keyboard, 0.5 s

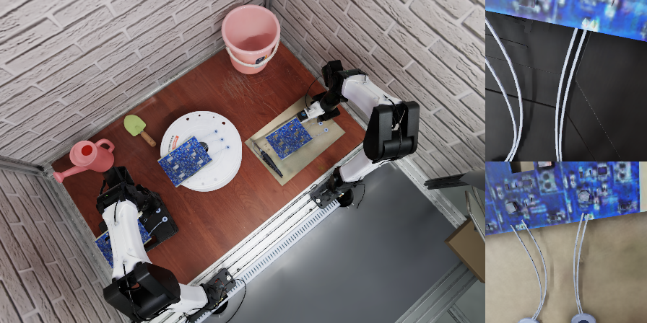R 302 866 383, -8 100 -4, -42 0 91, 35. L -317 844 39, 1 100 1, -77 0 64, 16. Camera 918, 0 98 22, 100 0 0

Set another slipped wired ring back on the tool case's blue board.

R> x1 L> d4 w5 q1 x5
